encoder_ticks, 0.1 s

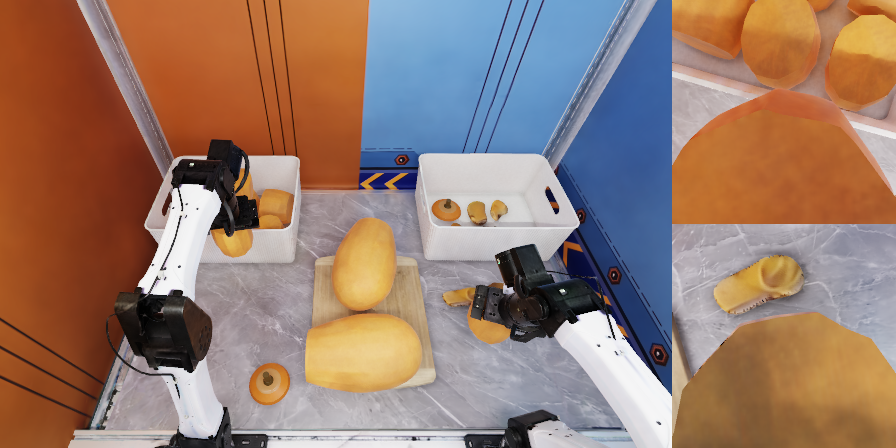R joints 14 62 58 -64 10 29, 233 -281 163, 40 -9 -91, -29 -96 -4, 90. L joints -4 108 117 -81 -11 -17, 408 304 238, 35 16 -92, 25 -96 -7, 88. Camera -129 57 873, 65 1 -76, 0 -100 -1
2203,2755,2705,1319,2164,2374,90,2003,3273,3380,1129,1925,1860,88

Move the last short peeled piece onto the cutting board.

2264,2769,2775,1365,2229,2420,58,2029,3303,3485,1191,1978,1943,58
